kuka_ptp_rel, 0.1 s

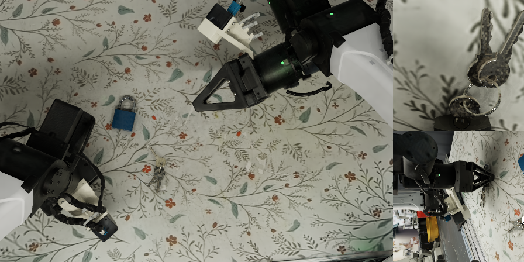R joints 18 112 83 -57 -71 -4, 300 -33 167, -29 90 -32, 23 -26 -94, 20. L joints -27 90 48 -48 0 115, 212 195 14, -1 2 -100, -61 79 2, 46. Camera 164 8 760, 16 -4 -99, -9 -100 3

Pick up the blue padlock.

L: PTP_REL {A1 -0.03, A2 -0.31, A3 2.26, A4 -2.67, A5 0.23, A6 -2.96}
L: GRIP(46.9)
